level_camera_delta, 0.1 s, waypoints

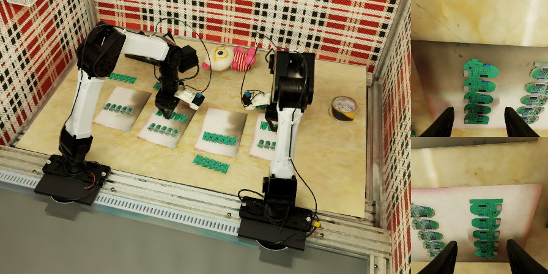R 231 1030 1022, 0 100 -3, 26 3 96, 58. L -120 1036 1086, -3 100 -2, -30 -2 -95, 58. Camera 1068, 0 73 68, 100 0 0

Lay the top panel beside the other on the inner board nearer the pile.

R441475484501499500501 L492457503502474498501
